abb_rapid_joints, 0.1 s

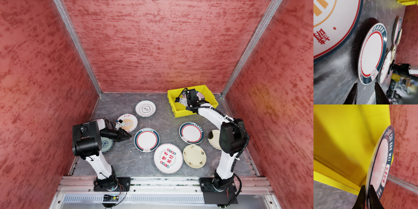R joints 19 109 86 -25 26 -61, 503 -206 159, 71 -22 -66, 63 -23 75, 5. L joints 17 104 54 -54 55 19, 271 241 58, 8 -83 -56, 3 -56 83, 27. Camera -121 59 889, 64 -1 -77, 0 -100 1
T_ROB_R: MoveAbsJ [19.5,109.4,86.4,-24.7,25.9,-60.9], vmax, fine, tool0;
T_ROB_R: g_MoveTo 4.7;
T_ROB_L: MoveAbsJ [16.8,104.3,53.6,-54.0,55.0,19.3], vmax, fine, tool0;
T_ROB_L: g_MoveTo 26.5;

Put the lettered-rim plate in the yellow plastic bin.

T_ROB_R: MoveAbsJ [19.2,109.5,86.1,-25.0,27.1,-60.2], vmax, fine, tool0;
T_ROB_R: g_MoveTo 0.0;
T_ROB_L: MoveAbsJ [17.1,103.7,53.2,-55.5,53.6,20.0], vmax, fine, tool0;
T_ROB_L: g_MoveTo 27.4;
